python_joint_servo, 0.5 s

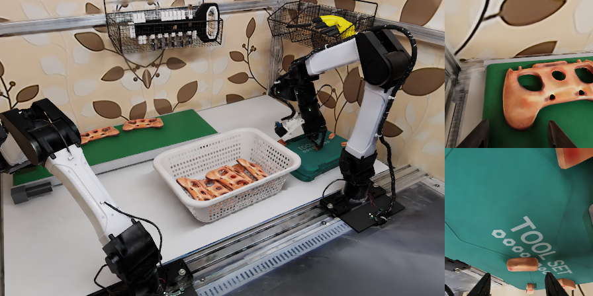R joints 3 86 57 -73 16 -54, 197 -334 86, -18 -27 -94, 86 -51 -2, 52. L joints 22 139 96 11 29 14, 607 477 62, 88 -15 -45, -16 -99 3, 54. Camera -474 383 634, 74 -42 -52, -49 -87 -1
right.servo_j([0.056, 1.500, 0.987, -1.273, 0.275, -0.947])
right.gripper.move(0.052)
left.servo_j([0.391, 2.426, 1.674, 0.193, 0.503, 0.250])
left.gripper.move(0.054)

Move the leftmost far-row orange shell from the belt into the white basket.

right.servo_j([0.052, 1.508, 0.954, -1.216, 0.282, -0.964])
left.servo_j([0.386, 2.485, 1.726, 0.219, 0.530, 0.260])
left.gripper.move(0.055)
